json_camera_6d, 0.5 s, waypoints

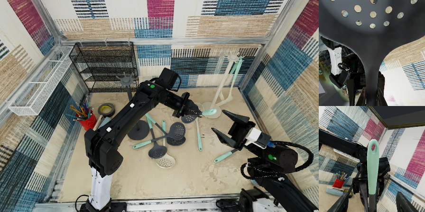R 204 52 486, -83 -55 -7, 55 -83 8, 64. L 154 31 584, 89 44 10, 43 -90 10, 13. Camera 795, -1 -63 -78
{"right": {"position": [0.204, 0.052, 0.486], "rotation": [0.107, -0.028, -0.994, 0.547, -0.833, 0.082], "gripper": 0.064}, "left": {"position": [0.154, 0.031, 0.584], "rotation": [-0.132, 0.051, 0.990, 0.427, -0.898, 0.104], "gripper": 0.013}}

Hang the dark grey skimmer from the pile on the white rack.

{"right": {"position": [0.202, 0.048, 0.482], "rotation": [0.131, 0.004, -0.991, 0.555, -0.829, 0.070], "gripper": 0.064}, "left": {"position": [0.155, 0.032, 0.584], "rotation": [-0.132, 0.048, 0.990, 0.429, -0.898, 0.101], "gripper": 0.000}}
